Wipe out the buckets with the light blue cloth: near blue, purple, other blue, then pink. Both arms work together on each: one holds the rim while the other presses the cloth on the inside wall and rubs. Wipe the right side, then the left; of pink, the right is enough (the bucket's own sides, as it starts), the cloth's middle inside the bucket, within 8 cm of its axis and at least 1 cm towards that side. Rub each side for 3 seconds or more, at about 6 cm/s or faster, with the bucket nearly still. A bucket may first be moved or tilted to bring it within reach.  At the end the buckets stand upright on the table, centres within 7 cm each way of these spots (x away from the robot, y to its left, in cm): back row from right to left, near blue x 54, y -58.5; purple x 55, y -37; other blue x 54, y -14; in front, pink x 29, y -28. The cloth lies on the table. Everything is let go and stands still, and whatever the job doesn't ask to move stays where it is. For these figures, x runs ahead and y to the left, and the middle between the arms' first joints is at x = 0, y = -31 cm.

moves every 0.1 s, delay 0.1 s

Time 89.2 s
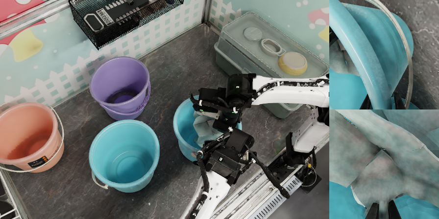C559 R551703360505599512545487588009 L537696333498583555502555417017

R499465513505500502493
R508465501505501501493
R510480487505501500493
R509490477505502500493
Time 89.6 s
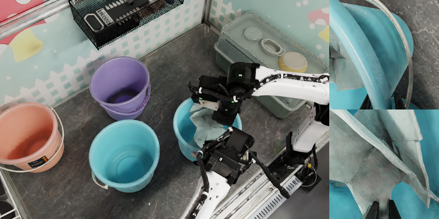C559 R550696361503599511544489589009 L537696333498583555502555417017

R504504481505503502493
R499517488504504503493
R495521508504505505493
R490518523504504507493
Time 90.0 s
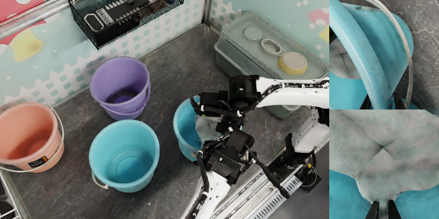C559 R553700354508599513541485590009 L537696333498583555502555417017

R487503532504503507493
R485490538504502507493
R489476530504501505493
R493466523504500504493
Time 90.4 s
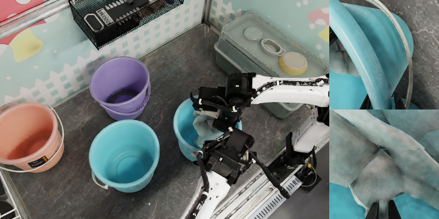C559 R551703360505599512545487588009 L537696333498583555502555417017

R503465506505500502493
R510469494505501501493
R505485493504495502493
R497494496503490504493
